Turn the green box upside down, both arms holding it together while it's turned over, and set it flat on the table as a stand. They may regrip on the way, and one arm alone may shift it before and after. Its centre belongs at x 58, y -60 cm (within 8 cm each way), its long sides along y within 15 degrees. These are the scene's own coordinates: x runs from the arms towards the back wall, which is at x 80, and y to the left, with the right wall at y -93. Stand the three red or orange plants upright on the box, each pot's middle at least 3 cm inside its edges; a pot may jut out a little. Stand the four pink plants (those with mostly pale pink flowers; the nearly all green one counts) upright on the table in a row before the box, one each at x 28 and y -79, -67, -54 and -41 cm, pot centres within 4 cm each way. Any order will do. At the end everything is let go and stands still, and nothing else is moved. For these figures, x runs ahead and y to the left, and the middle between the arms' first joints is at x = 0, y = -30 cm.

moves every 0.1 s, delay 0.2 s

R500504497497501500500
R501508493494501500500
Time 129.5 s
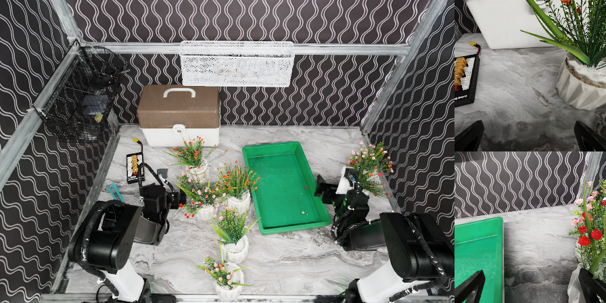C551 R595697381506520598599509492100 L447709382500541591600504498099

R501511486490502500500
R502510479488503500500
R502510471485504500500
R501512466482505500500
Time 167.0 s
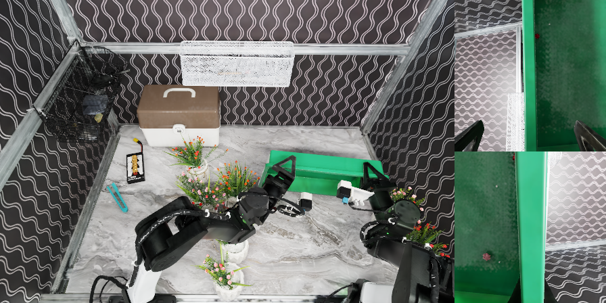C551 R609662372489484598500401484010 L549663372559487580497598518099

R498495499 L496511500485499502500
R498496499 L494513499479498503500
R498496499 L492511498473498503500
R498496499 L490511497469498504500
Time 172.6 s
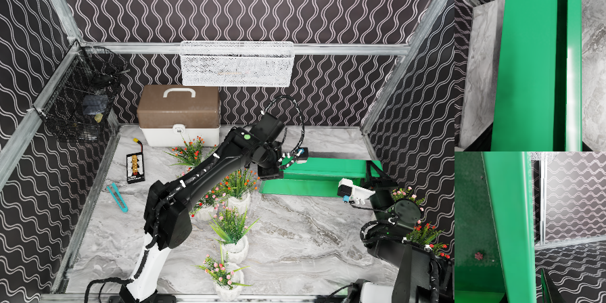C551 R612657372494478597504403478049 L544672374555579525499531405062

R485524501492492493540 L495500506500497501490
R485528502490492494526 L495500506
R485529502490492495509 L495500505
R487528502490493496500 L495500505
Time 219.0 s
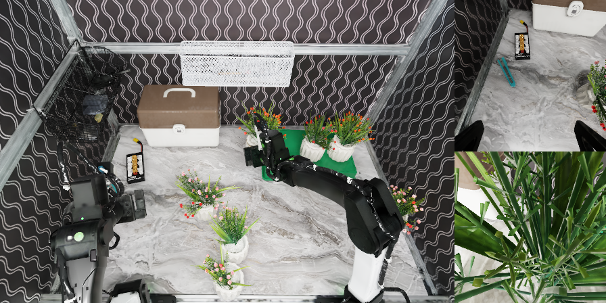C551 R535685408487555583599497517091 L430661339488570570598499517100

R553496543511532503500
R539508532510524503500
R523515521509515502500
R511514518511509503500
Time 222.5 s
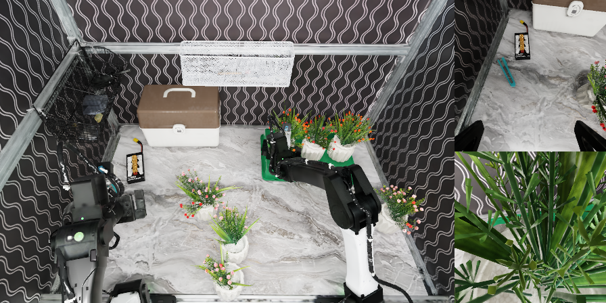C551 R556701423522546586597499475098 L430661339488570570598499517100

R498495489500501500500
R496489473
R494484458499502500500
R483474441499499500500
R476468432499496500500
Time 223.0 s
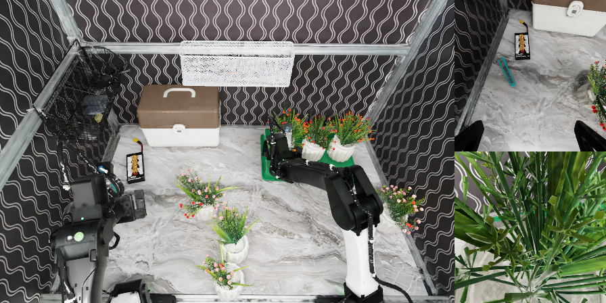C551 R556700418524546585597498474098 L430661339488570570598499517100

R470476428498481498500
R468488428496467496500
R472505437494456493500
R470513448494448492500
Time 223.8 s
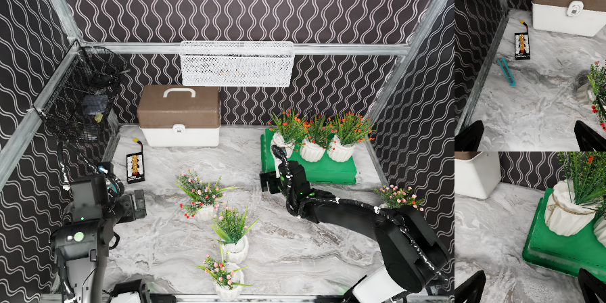C551 R543692382474552581593492535098 L430661339488570570598499517100

R475521442492440493500
R478525437491440493500
R482526434490441493500
R483523433489441494500
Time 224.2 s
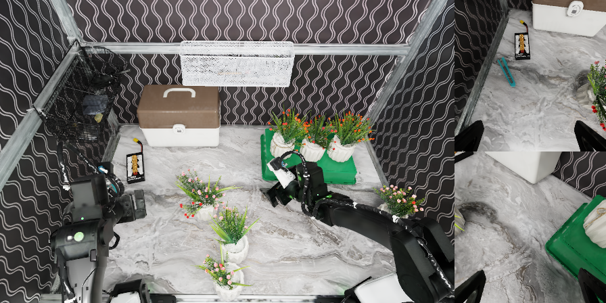C551 R540694372443558558564487576098 L430661339488570570598499517100

R484517437489443495500
R486517438488445496500
R489519437487447495500
R492519436486449495500
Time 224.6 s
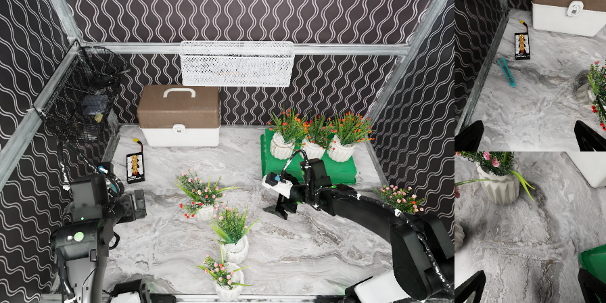C551 R536697361428565522517486598098 L430661339488570570598499517100

R493515439486453496500
R494513441485456496500
R493510445485462497500
R493508451485468498500
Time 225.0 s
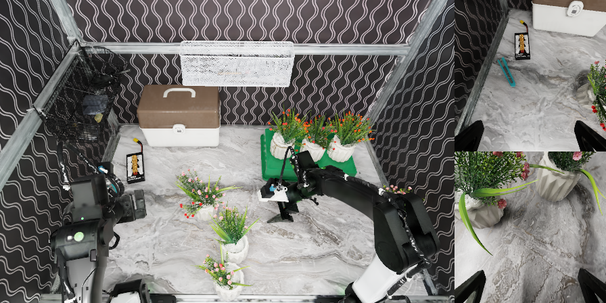C551 R533701353432572488473490596098 L430661339488570570598499517100

R496505459485478499500
R497503467486485500500
R499502472487491500500
R500501476487495500500
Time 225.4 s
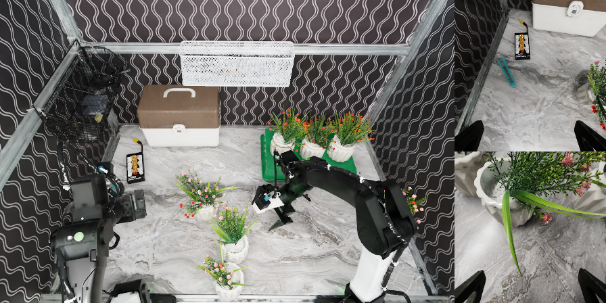C551 R530703348440574470449493586098 L430661339488570570598499517100

R500501477487497500500
R500501478487498500500
R500501478487498500500
R500501479487499500500
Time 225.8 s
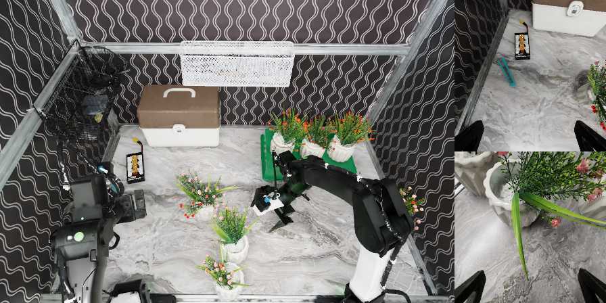C551 R530703347440574469447493584098 L430661339488570570598499517100

R500501481488499500500
R500499485491500500500
R500498490494500500500
R501499494496500500500
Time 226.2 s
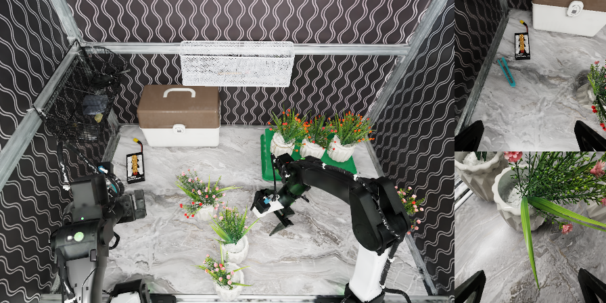C551 R530704344441571462446500584098 L430661339488570570598499517100

R501500497
hold
hold
hold
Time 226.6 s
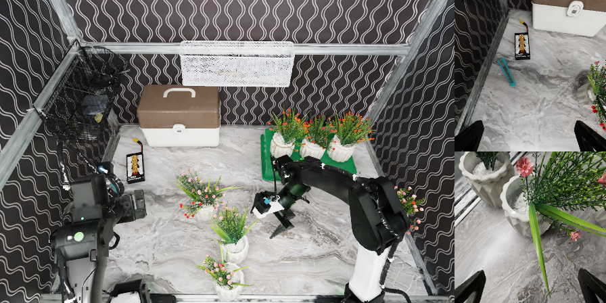C551 R530703342441569459445503584098 L430661339488570570598499517100

hold
R496503502502501500500
R491505502502502500500
R480511497503503501500
R471516491502503501500
R463520484502503501500
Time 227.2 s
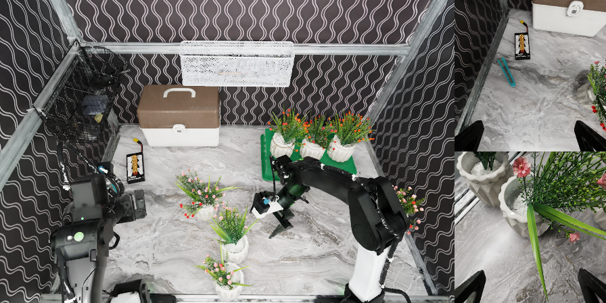C551 R528704342441570460445502584098 L430661339488570570598499517100

R458519483502504502500
R459517483502504502500
R461514485502505502500
R465510489502505502500
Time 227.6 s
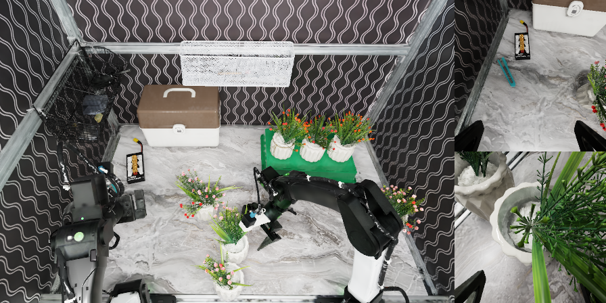C551 R517711332442570458444504583098 L430661339488570570598499517100

R469510490502504501500
R478509494502503500500
R485509495
R493507500501503499500
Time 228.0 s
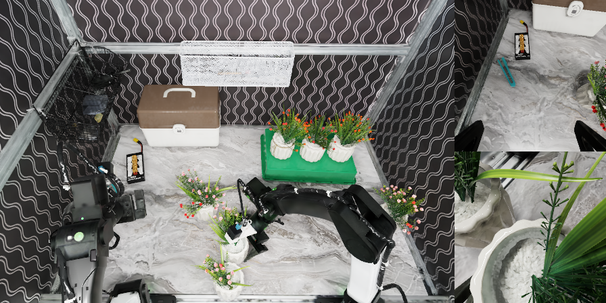C551 R508714326441569458444503582098 L430661339488570570598499517100

R497506503502503499500
R499505504502502499500
R499504504502502499500
R499504504502502499500
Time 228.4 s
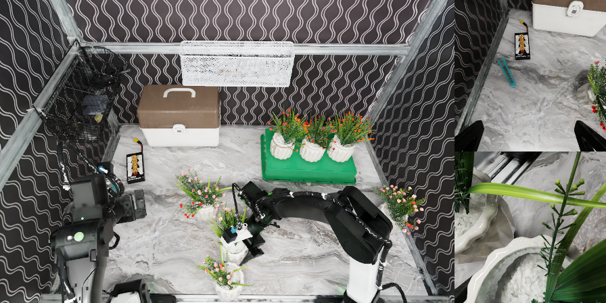C551 R506715325441569457444504583098 L430661339488570570598499517100

R499504504502502499500
R499503504502502499494
R500502502502501500494
R500501501501500500488
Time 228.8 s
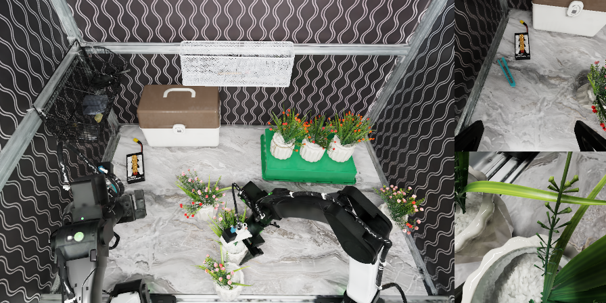C551 R506715326441570459445504584097 L430661339488570570598499517100

R500501500501500500488
R499499500501500500488
R499499501501500500494
R501494499500500499494
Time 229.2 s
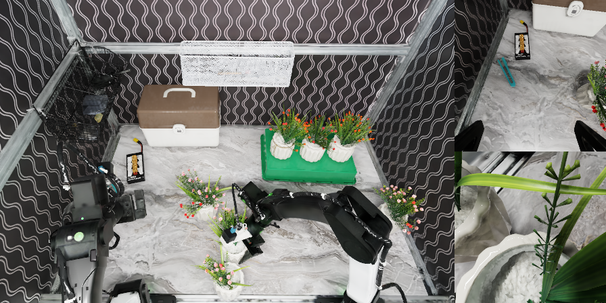C551 R506716326441570459446503584092 L430661339488570570598499517100

R503489497499500498494
R504473500499503498504
R504456503499505498500
R520448514500520500500
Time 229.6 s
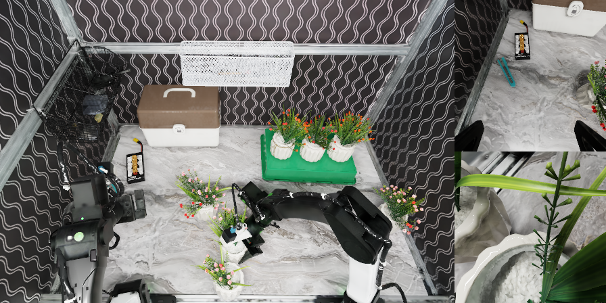C551 R507716326442571459446504584092 L430661339488570570598499517100

R533443525503532505500
R552456529503543506500
R563472533502549505500
R564485532502550504500
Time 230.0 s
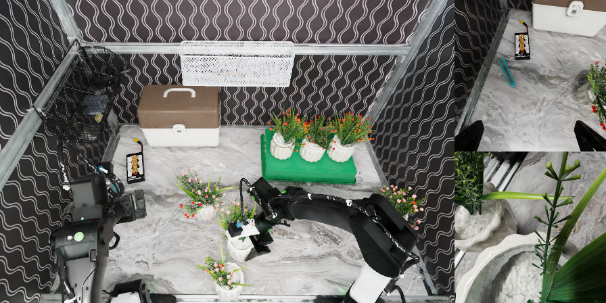C551 R518704328436573475468505595092 L430661339488570570598499517100

R563488532502550503500
R562486534504549504500
R563484536505549504500
R565485536506549504500
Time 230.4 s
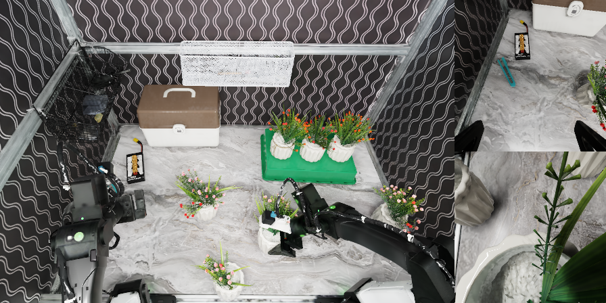C551 R542705332435575508520507598092 L430661339488570570598499517100

R566486535507549503500
R568486535507549503500
R570485535508550502500
R573484536509550501500
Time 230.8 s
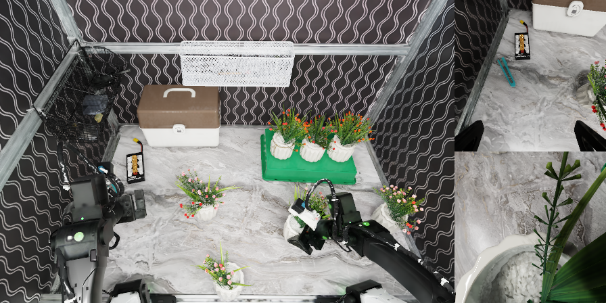C551 R563705338448575540566505575092 L430661339488570570598499517100

R574483536510551501500
R576481537511551500500
R578479538512551499500
R575478538514548498500
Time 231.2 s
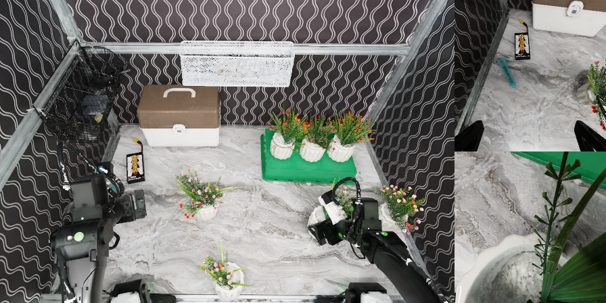C551 R584706344477577560595504532092 L430661339488570570598499517100

R573479538515545498500
R555487535516533497500
R541494533516523496500
R524501526515512496500
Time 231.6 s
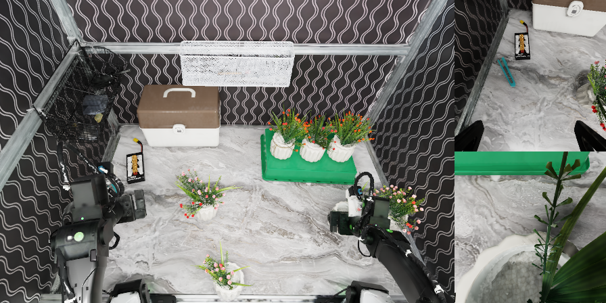C551 R603709349506578563599502489092 L430661339488570570598499517100

R516504520513507497500
R513499517512504497500
R510501511508503498500
R509500506505503498500
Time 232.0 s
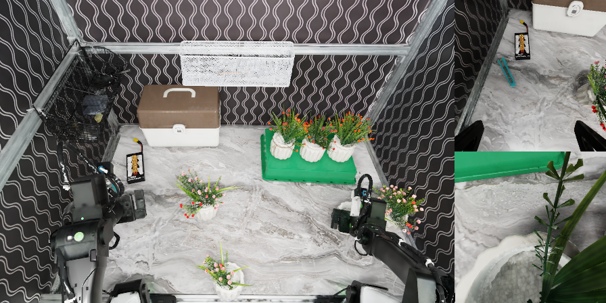C551 R606715353511574566598502481092 L430661339488570570598499517100

R507499502503503498500
R507499500502503499500
R507499500
R507499500
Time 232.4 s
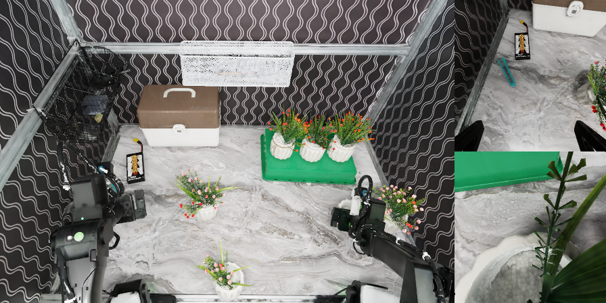C551 R606716355512572569598502481092 L430661339488570570598499517100

R507499500
R507499500
R506499500
R504499500
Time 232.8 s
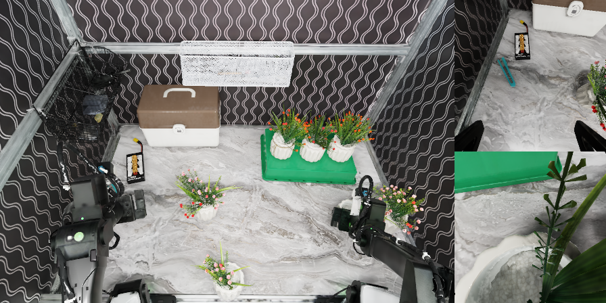C551 R607716355512571569598503479092 L430661339488570570598499517100

R502499500
R502499500
R502499500
R502499500
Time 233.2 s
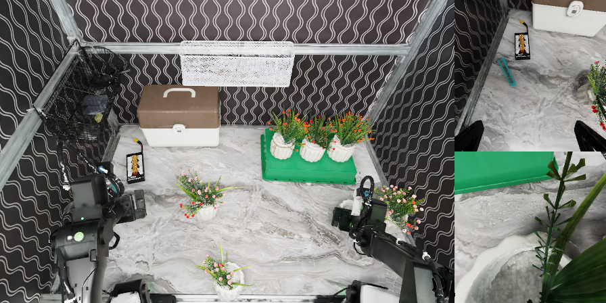C551 R607716355513571569598503479092 L430661339488570570598499517100

hold
hold
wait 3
R500499500500499499514 L503502502502501500500
R500499500499499499508 L507504504503503500500
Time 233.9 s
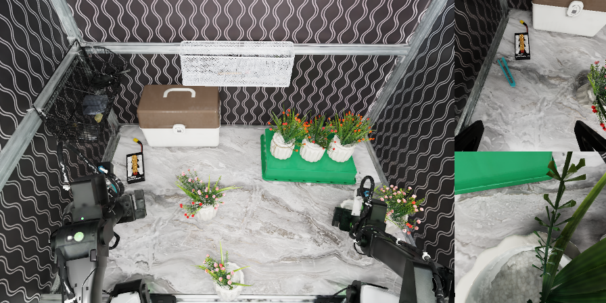C551 R608715355514571569598502478092 L430661339488570570598499517100

R499499499499499500506 L517514506506508500500
R496499500 L527523508508512500500
R494499496499499503500 L540535510510518499500
R493499493499499503500 L548540512513521498500
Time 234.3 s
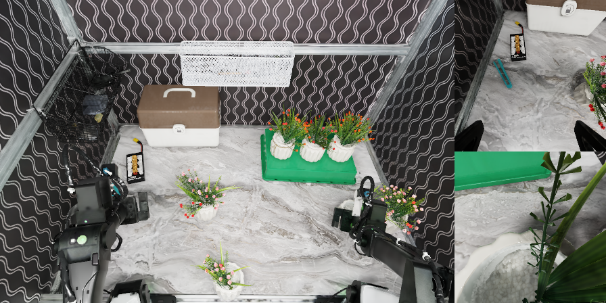C551 R609716354516572567597499478098 L434665340494568573600499509100

R491497482498499503500 L554544513514523498500
R489497472496499503500 L557543514516524497500
R486497461494499504500 L554539514515522497500
R485497455493499504500 L550535513515520496500
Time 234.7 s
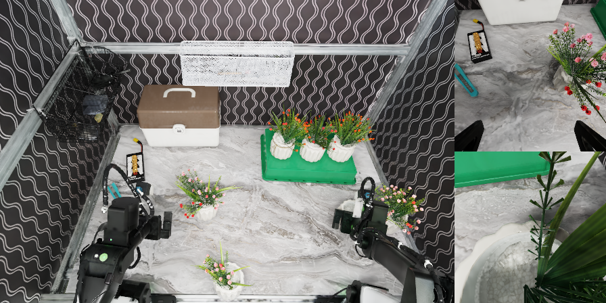C551 R608714350516572568597499478098 L453685340517564575598498479100

R483499449491499504500 L539526511512515496500
R482501445490499505500 L530520510510512497500
R484493446491499504500 L519512508507507498500
R486485448492500504500 L513508505505505499500
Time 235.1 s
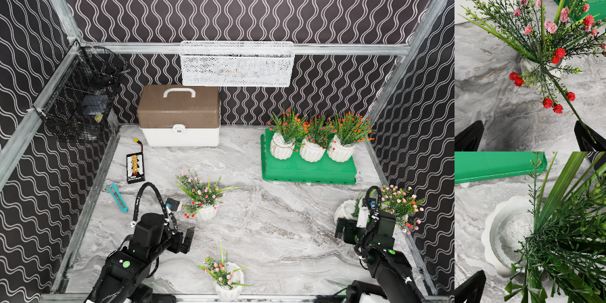C551 R605707339516570569597499478098 L466700340534560573591499459100

R495459466495502504500 L508502503504503499500
R503437482497504503500 L505499503503502499500
R509425497497506503500 L502499502
R510424505498505503500 L501501501
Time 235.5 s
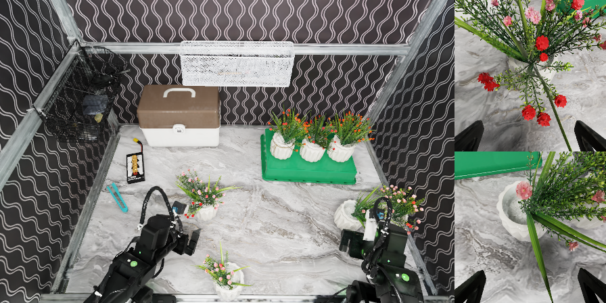C551 R605694328519570568596499474098 L469702341537557573590499456100

R509433507497505503500
R509438506498505503500 L501502501
R506449505499503503500
R506456504500503502500
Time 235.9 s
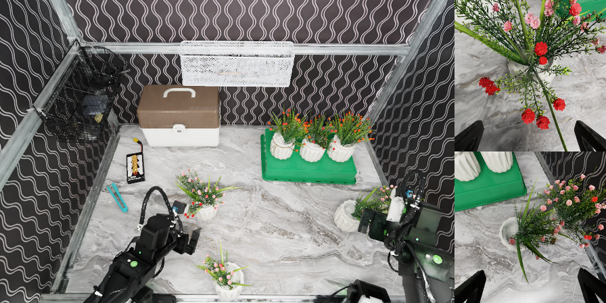C551 R610669331524571567595499468098 L469702341537557574590499456100

R503470503
R501478503501501502500
R499488502
R497493501
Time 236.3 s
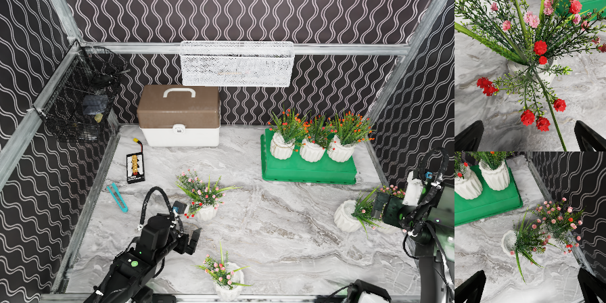C551 R612657333526570566593499464098 L469702342537556574589500455100

R497495502
R497494502
R497494503
R497494503
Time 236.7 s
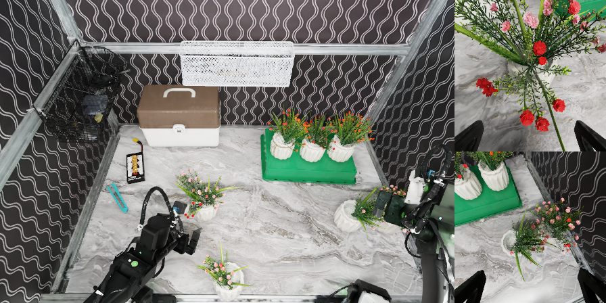C551 R612657332526571565593499463098 L470702342537556574589499455100

R497495503
R498497502
R498498502
R499499501
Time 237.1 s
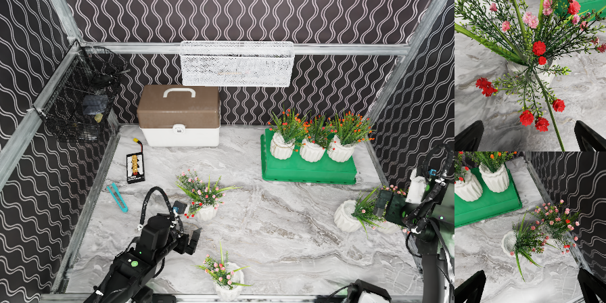C551 R612656332526570566593499463098 L470702342537556574589499455100

hold
hold
hold
hold
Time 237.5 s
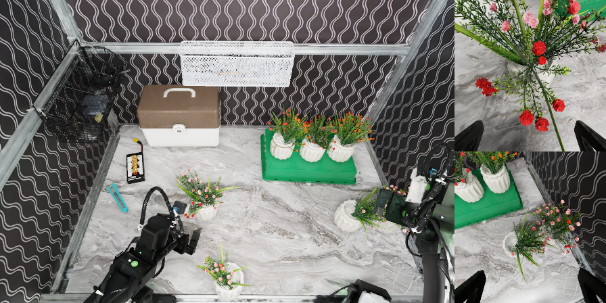C551 R612656333526570566593501463098 L470702342537556574589499455100

hold
L502497505502500499500
L505494510504500498500
L510496518506500497500
L513496525507500497500
